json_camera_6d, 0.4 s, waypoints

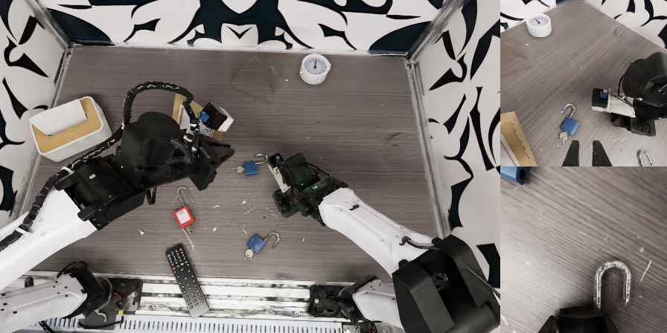R 100 83 779, -15 11 98, 87 -45 18, 37. L -48 -31 575, 68 -23 69, 61 69 -38, 13. Camera 777, 1 -34 -94
{"right": {"position": [0.100, 0.083, 0.779], "rotation": [-0.464, -0.885, 0.026, 0.874, -0.453, 0.178], "gripper": 0.037}, "left": {"position": [-0.048, -0.031, 0.575], "rotation": [0.394, -0.682, -0.616, 0.613, 0.695, -0.376], "gripper": 0.013}}

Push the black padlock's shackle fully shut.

{"right": {"position": [0.100, 0.083, 0.779], "rotation": [-0.468, -0.883, 0.029, 0.872, -0.456, 0.178], "gripper": 0.000}, "left": {"position": [-0.049, -0.031, 0.576], "rotation": [0.394, -0.682, -0.617, 0.612, 0.695, -0.378], "gripper": 0.012}}
